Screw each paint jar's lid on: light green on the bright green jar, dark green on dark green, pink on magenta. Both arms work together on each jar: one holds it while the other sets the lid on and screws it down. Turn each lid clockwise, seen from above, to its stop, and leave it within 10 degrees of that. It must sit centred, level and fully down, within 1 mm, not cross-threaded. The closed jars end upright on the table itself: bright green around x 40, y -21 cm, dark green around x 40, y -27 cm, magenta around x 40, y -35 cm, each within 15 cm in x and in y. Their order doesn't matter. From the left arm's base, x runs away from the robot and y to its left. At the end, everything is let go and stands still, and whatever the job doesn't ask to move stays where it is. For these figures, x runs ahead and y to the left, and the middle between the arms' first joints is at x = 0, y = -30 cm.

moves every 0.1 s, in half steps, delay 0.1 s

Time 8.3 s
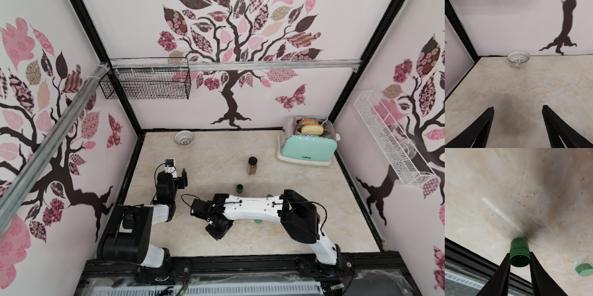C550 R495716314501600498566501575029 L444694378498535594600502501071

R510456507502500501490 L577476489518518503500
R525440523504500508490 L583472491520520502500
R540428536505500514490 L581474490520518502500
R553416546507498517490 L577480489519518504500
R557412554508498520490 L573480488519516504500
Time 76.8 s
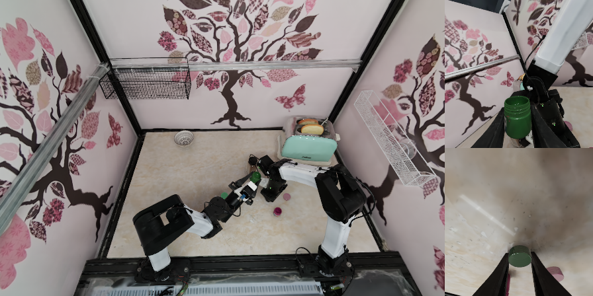C550 R553721354501600498569501572034 L530660348569474568572536441032

R507412510506464512490
R509396511508454516490
R509392509510448517490
R507396500510444517490
R507400493508442516490
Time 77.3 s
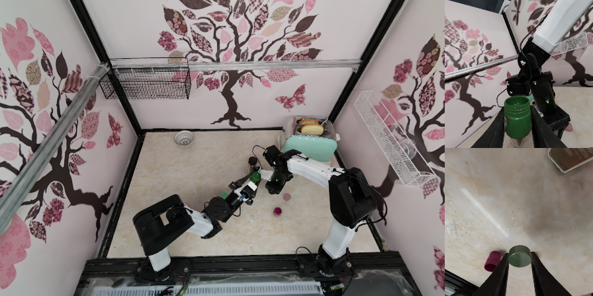C550 R554709358496600502555501584034 L530660348569474568572536441032

R507402490508442516490
R508400489510442517490
R508400486513442517490
R506398482513442517490
R504396481516442516490
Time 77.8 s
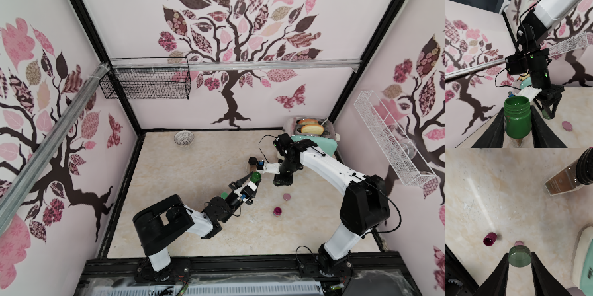C550 R557691360486599505523498597034 L530660348569474568572536441032

R504398478516442516490
R504400474517444514490
R503400472517444514490
R502400470517444514490
R501400468518444516490
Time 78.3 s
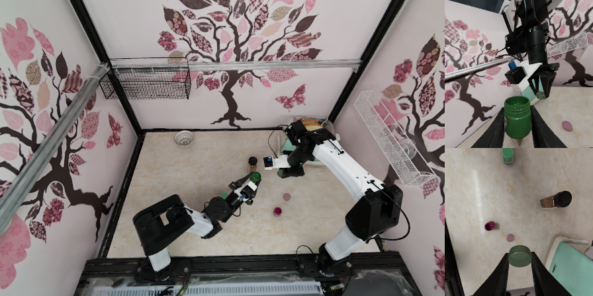C550 R558676360478597509495490599034 L530660348569474568572536441032

R501400464519444514490
R499400460519444514490
R487440466516456512490 L519510504
R478484469510468510490 L539520508502502501490
R480504473504480508490 L565532515
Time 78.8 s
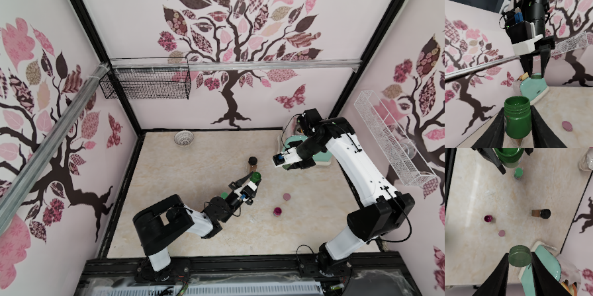C550 R559659358469594513466476591034 L530660349569474568572537441032

R484504481503488507490 L582540520502506501490
R485488489507492507490 L578534512501506498490
R485486489507494507490 L573524511502508497490
R487486488504494508490 L568514512502506497490
R488488486504494508490 L564512514502506497490
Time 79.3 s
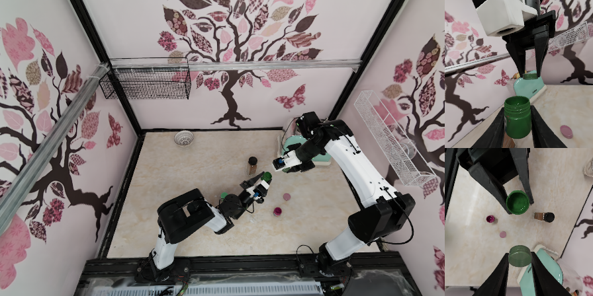C550 R558662357468594511462477590034 L543667353571476567570537439032

R491488489504494505490 L557516509501506498490
R494490491502496504490 L545522506
R495496496 L539522504499504504490
L536516504499504504490
L535514506499504504490
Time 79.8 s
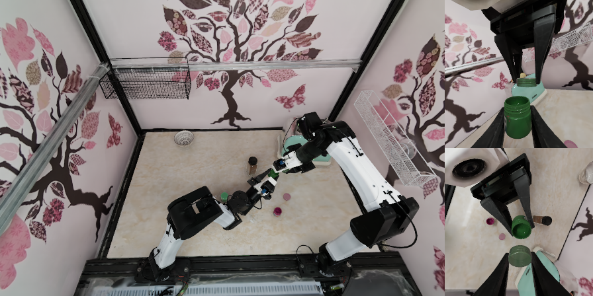C550 R557660355465593512460474588034 L549667356570473566571536439032

L535516506499504504490
L533520506498504506490
L533522506498504506490
L533520506498506506490
L530520502498506506490
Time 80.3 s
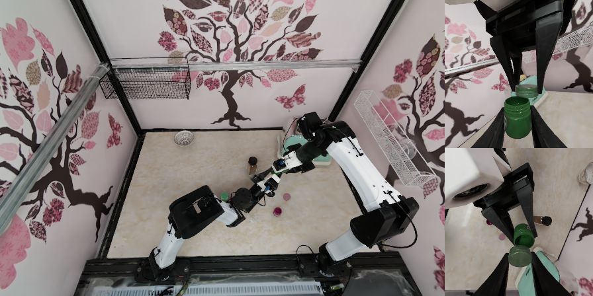C550 R557660355465593512461474588034 L553665359570473566571536439032

L526520499499506504490
L522518496499506502490
L521516495
L521516495
L519516494
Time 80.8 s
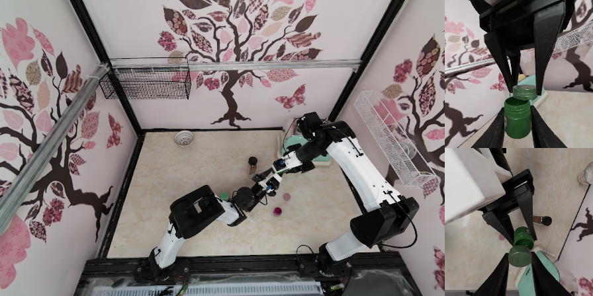C550 R557660355465593512461474588034 L554666359571474565570537439032

L515516496
L510510497
L505502496
L502496497
L502496497
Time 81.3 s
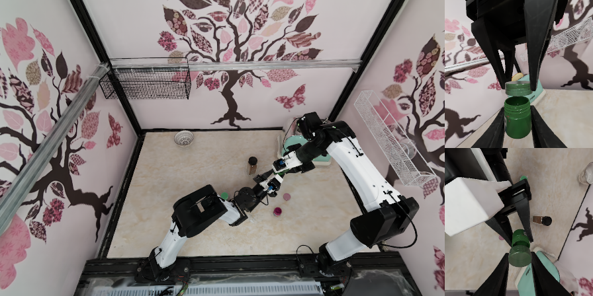C550 R557660355465593512460474588034 L556668359572475564569537438032

L501496498
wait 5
R495502504
R490508507
R488514506
R491518509
R495516506
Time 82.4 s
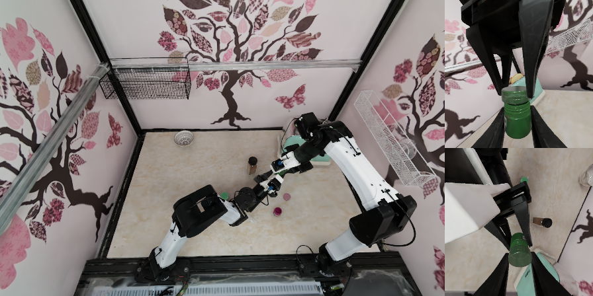C550 R555661356465593511459474588034 L556668359572475564569537437032

R495518506
R493518507
R495518504
R497516500
R498512499495522504490
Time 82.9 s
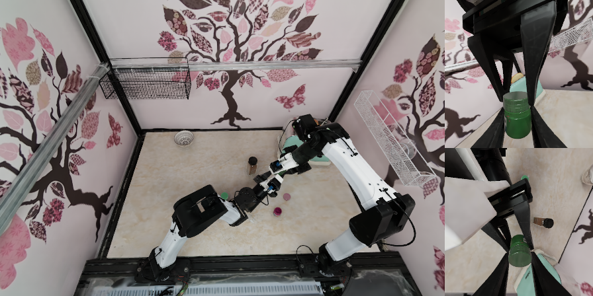C550 R555663356466593511459475588034 L556668359572475565569537437032

R497506498487540508490 L500492497
R495502496473574513490 L498488496
R495502496463600518490 L499488494
R497502498456620520490 L498490496
R497502498452630519490 L500492497
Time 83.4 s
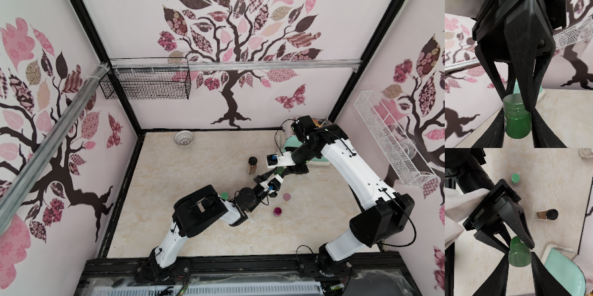C550 R555665356466593510492486599034 L556669359572476565568537437032

R498500499450636521490 L498492499
R498500499449638523490 L498492499
R498500499449640523490 L498492499
R498500499448640521490 L498492499
R497500500448640521490 L498492499
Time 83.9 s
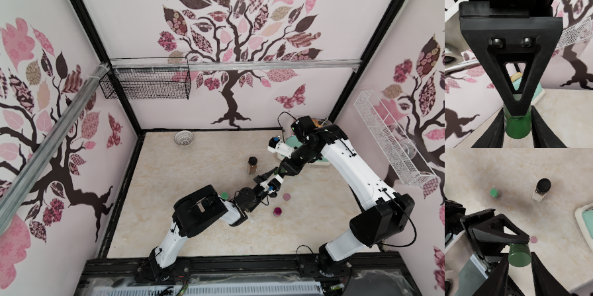C550 R555665356465593510560514579034 L556669359573476564568537437032

R497500500448642521490 L498492499
R497502500448642521490 L498494499
R497502500448644521490 L497494500
R498502503448644521490 L497494500
R500500500500500500490 L496494502503496502490
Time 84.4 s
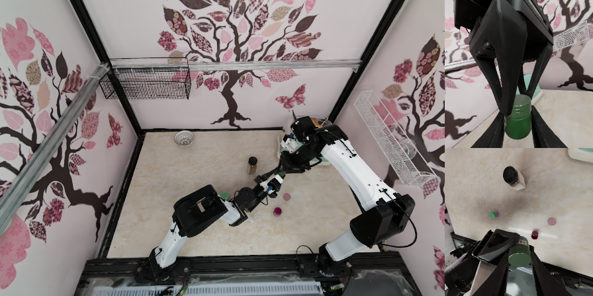C550 R555665355466593510594534502034 L557669358574476562567535434033

R500500500500500500490 L495492504505492504490
R499500502503492500490 L495494504505492504490
L498496503
L499496502
R504502498
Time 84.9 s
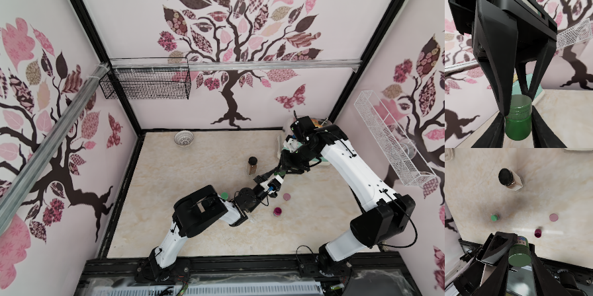C550 R554665355465593510593535496034 L556668359573475564568538437032

R504504498
R504504498
R504506498493514500490
R503506500489528502490
R503506500483544503490
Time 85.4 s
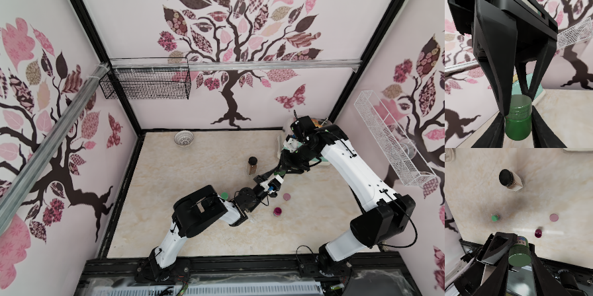C550 R554664355465593511593536495034 L556668359572475564568538438032

R500500500500500500490
R500500500500500500490
L496498502
hold
hold
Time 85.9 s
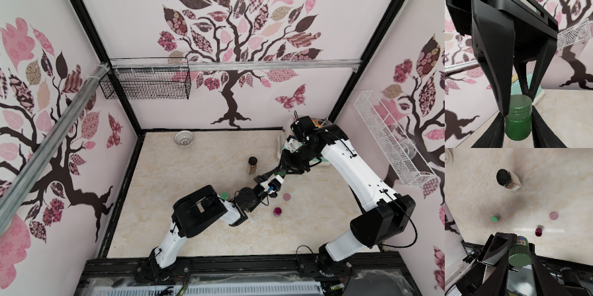C550 R555664355465593510593535492034 L556668359573476564568538437032

L499500502501500498530
L500500500500500500530
L500502500498500499520
L504518501494502501500
L505524504493502503500
